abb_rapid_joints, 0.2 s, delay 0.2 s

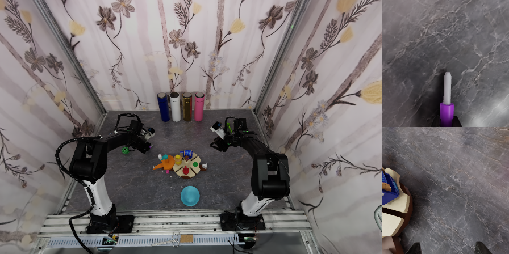R joints -2 94 61 -30 -41 -41, 370 -201 125, 36 65 -67, 80 -59 -14, 47. L joints -10 111 70 -30 11 21, 405 197 20, 28 -24 -93, -58 -82 3, 10. Camera -141 -59 877, 64 -1 -77, -2 -100 0
T_ROB_R: MoveAbsJ [-1.6,93.6,61.3,-30.4,-41.0,-40.8], vmax, fine, tool0;
T_ROB_R: g_MoveTo 47.1;
T_ROB_L: MoveAbsJ [-9.8,111.0,70.1,-29.9,11.2,21.2], vmax, fine, tool0;
T_ROB_L: g_MoveTo 10.1;

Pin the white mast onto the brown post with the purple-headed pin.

T_ROB_R: MoveAbsJ [-4.9,93.8,65.8,-38.3,-33.6,-33.4], vmax, fine, tool0;
T_ROB_R: g_MoveTo 47.3;
T_ROB_L: MoveAbsJ [-17.2,104.5,79.7,-44.8,3.0,2.8], vmax, fine, tool0;
T_ROB_L: g_MoveTo 0.0;
